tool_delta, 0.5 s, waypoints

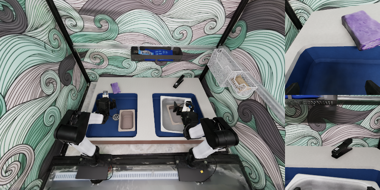R 304 696 502, -2 3 100, 100 -2 2, 92. L -272 747 554, -21 41 89, 97 16 16, 92. Camera 857, 2 77 63, 100 -2 0

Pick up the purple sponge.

L578546549508475477500
